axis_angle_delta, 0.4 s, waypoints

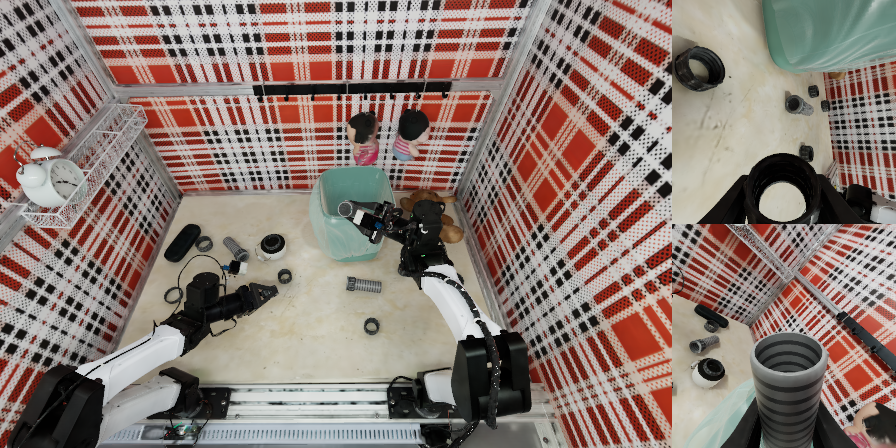R 361 -117 339, 49 87 1, 63 -36 69, 36. L 248 110 118, 47 -78 -41, -11 -51 85, 45. Camera -129 -86 890, 63 1 -78, 0 -100 -2

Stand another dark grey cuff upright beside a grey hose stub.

right position: 6.9 -1.3 0.2; rotation: 0.31 0.84 -0.46 15.5; gripper: 0.0
left position: 1.5 4.4 -2.6; rotation: 0.79 -0.48 0.38 13.9; gripper: 0.0
